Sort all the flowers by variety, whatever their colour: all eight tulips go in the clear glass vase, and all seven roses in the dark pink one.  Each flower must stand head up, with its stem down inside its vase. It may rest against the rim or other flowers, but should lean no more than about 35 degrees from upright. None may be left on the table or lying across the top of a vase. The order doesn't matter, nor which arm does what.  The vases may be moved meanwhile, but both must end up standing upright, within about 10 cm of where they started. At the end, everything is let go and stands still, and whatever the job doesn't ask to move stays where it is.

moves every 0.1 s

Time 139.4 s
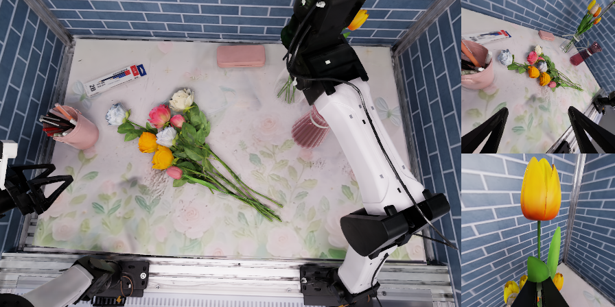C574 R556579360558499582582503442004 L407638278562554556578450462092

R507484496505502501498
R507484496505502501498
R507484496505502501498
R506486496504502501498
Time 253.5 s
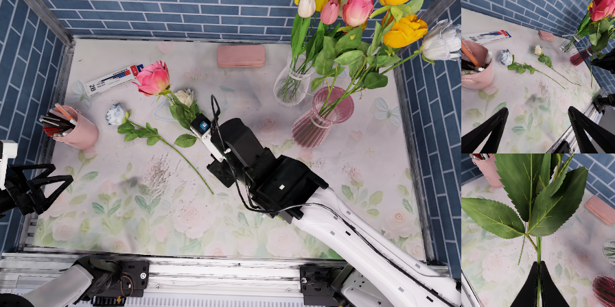C574 R493638291455576547567494574004 L407638278562554556578450462092

R527433519518516509497
R528432520518517509497
R530428522519519509497
R526435519517516508497
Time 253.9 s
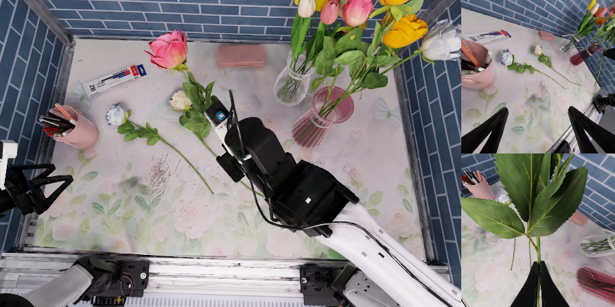C574 R500624295461566564578486561004 L407638278562554556578450462092

R532424519520517509497
R538419519521519510497
R532431515518516509497
R538427516519518509497
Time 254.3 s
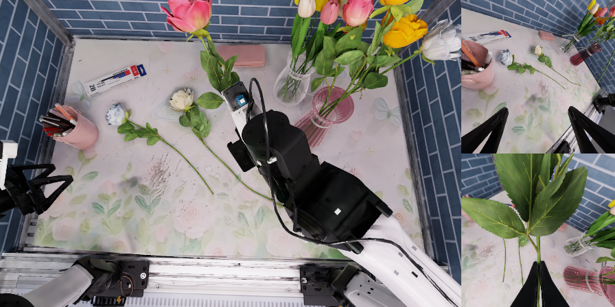C574 R507610300468555577586482548004 L407638278562554556578450462092

R543423517520519509497
R537434515518516508497
R543428515520517509497
R548424516521519510497
